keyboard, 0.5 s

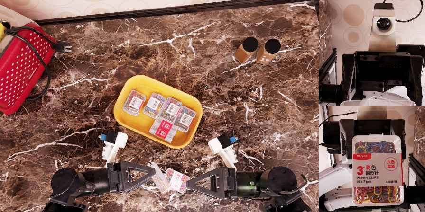R 72 740 -19, -100 3 0, 3 100 -6, 81. L -28 750 6, 99 3 16, 2 -100 7, 48. Camera 951, -1 98 22, 100 1 0

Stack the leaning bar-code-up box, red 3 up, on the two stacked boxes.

L> f1 x11
